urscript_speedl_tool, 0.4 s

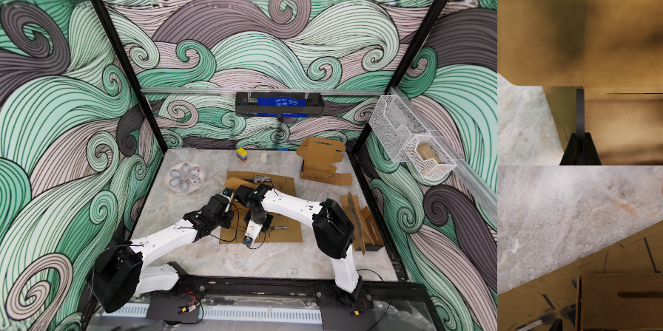R 34 818 362, 0 100 0, -91 0 42, 39. L -97 795 420, 26 75 61, 92 0 -39, 6. Camera 882, -1 76 65, 100 1 0

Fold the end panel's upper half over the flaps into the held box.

speedl(in_tool([0.003, -0.053, -0.126, -0.15, -0.03, 0.48]), a=5) # right
rq_move(145) # right
speedl(in_tool([0.035, -0.011, 0.011, 0.21, 0.00, -0.25]), a=5) # left
rq_move(252) # left
